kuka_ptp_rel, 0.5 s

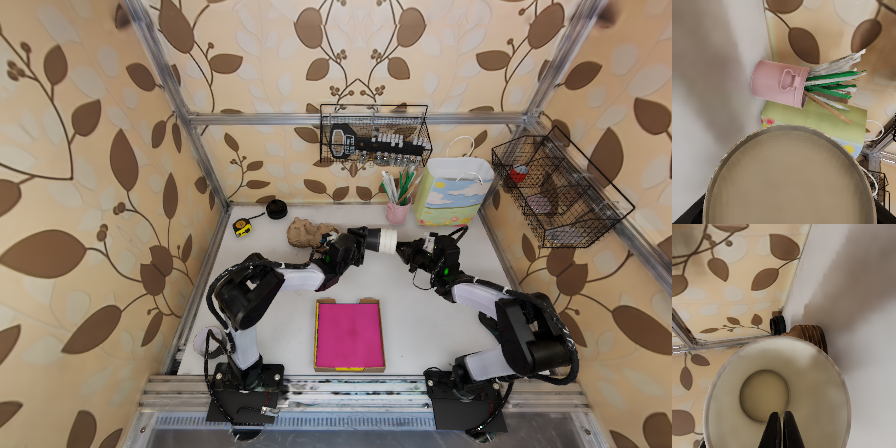R joints 14 83 34 30 -28 82, 371 -133 163, 70 65 -29, -22 -19 -96, 0. L joints -45 104 56 29 -14 -101, 398 -27 158, 82 -47 -32, 34 -5 94, 69. Camera -174 37 899, 65 3 -76, 4 -100 -1

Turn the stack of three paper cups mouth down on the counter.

R: PTP_REL {A1 -0.73, A2 4.91, A3 -1.40, A4 3.05, A5 -4.84, A6 -3.38}
L: PTP_REL {A1 0.24, A2 -0.35, A3 0.51, A4 -1.31, A5 0.46, A6 19.88}
L: GRIP(66.5)
